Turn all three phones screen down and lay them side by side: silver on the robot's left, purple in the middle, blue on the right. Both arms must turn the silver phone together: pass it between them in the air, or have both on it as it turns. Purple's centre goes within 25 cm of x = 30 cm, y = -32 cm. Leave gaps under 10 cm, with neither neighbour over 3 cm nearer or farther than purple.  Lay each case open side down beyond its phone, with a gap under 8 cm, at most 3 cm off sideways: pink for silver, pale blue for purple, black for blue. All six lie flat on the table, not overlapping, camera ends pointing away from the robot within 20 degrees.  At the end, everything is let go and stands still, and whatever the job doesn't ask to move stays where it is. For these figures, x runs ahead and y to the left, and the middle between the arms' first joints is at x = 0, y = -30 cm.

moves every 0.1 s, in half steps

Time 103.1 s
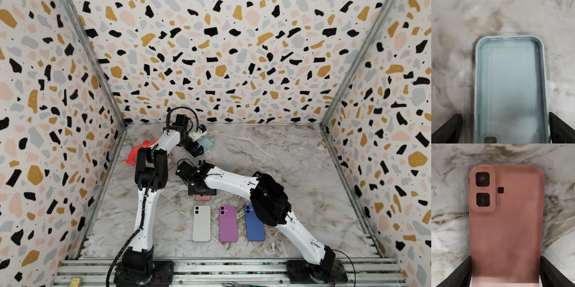C550 R486720367501594534600499502074 L475721430538585536566503425093

R500496500501500498521 L500500500500500500474
R502492501500500500521 L500502500500500500474
R502492501500500500513 L500502500500500500487
R502494501 L498502499500500500493
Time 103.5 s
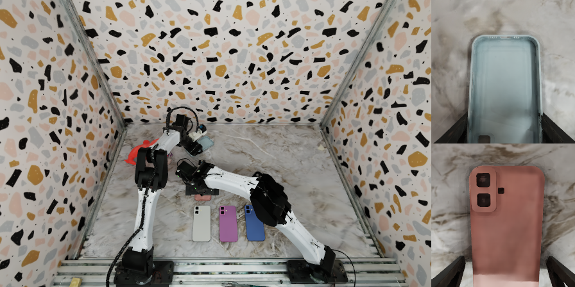C550 R486720367501594534600498502093 L475721430538585536566503425075

R496478502505500503500 L498502499500500500493
R492462505507500507500 L500500500500500500493
R490424508512502514500 L501480503503500499490
R490388513516502519500 L501460505507500500490
R499372506513500529500 L502424508514500497490
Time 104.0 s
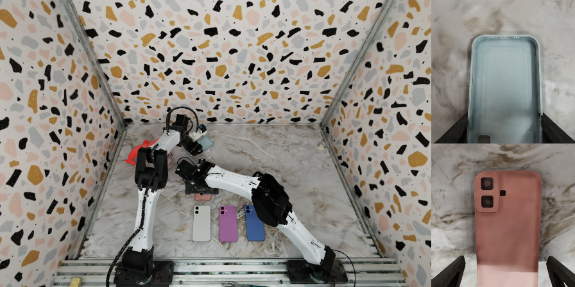C550 R486716368498594535600501502093 L475721430538585536566503425075

R510368499509496536500 L503386514522500495490
R523382486503492544500 L508374502527506493490
R527400483498490553500 L513364494536512491490
R528408482495488558500 L522366483546524490490
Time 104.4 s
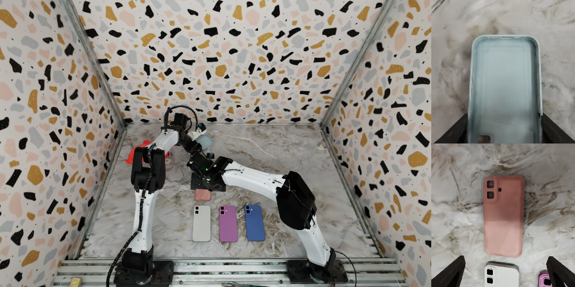C550 R492702364482593533598518503093 L475714426539583539565505424075

R521406480495484565500 L529374480554532488490
R517402475496482568500 L536380475559538487490
R519400469498480569500 L539378475563540485490
R521400466500480570500 L544374470566542484490
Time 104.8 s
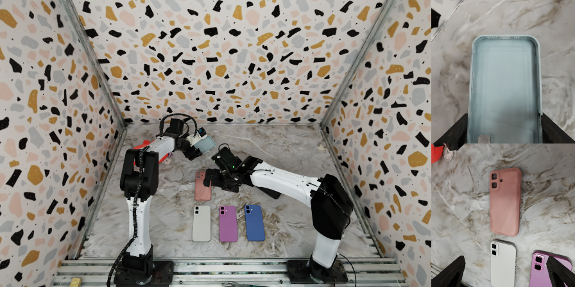C550 R500693359457586526590544503093 L477708417549575545553515417075

R523402462500480570500 L548368468569542483490
R526404462500478570500 L552366461569544483490
R527404460500478570500 L553370455569544483490
R510422471503480553500 L542386474558534486490
